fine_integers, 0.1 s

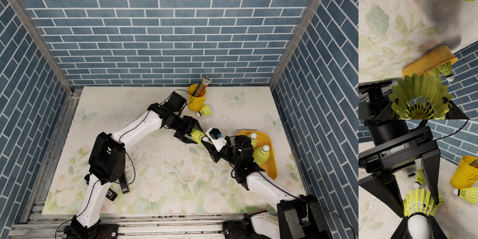R 324 -151 148, 69 65 -32, 71 -69 13, 25. L 356 -118 132, -13 -74 -66, 80 -47 38, 55. Camera -107 -22 926, 57 -2 -82, -2 -100 1
32387,-15055,14849,-20742,-9867,-15767,2485,35592,-11812,13158,21475,10006,-6150,5465

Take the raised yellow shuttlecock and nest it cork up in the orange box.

32384,-15054,14847,-20716,-9883,-15789,1774,35589,-11811,13147,21480,9991,-6145,5215
